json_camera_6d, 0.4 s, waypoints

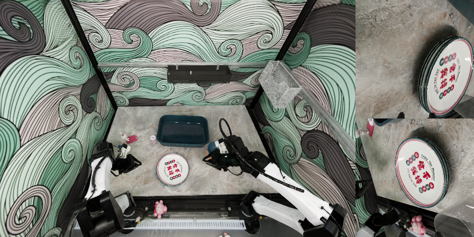R 144 212 719, -67 26 69, 67 61 42, 27. L -218 253 791, 58 27 77, 74 -57 -35, 24. Camera 884, 0 -65 -76
{"right": {"position": [0.144, 0.212, 0.719], "rotation": [0.315, -0.750, 0.581, 0.669, 0.610, 0.425], "gripper": 0.027}, "left": {"position": [-0.218, 0.253, 0.791], "rotation": [-0.344, -0.775, 0.530, 0.740, -0.571, -0.355], "gripper": 0.024}}

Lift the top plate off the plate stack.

{"right": {"position": [0.130, 0.214, 0.705], "rotation": [0.283, -0.732, 0.620, 0.642, 0.625, 0.445], "gripper": 0.026}, "left": {"position": [-0.205, 0.268, 0.777], "rotation": [-0.315, -0.727, 0.610, 0.677, -0.622, -0.393], "gripper": 0.024}}
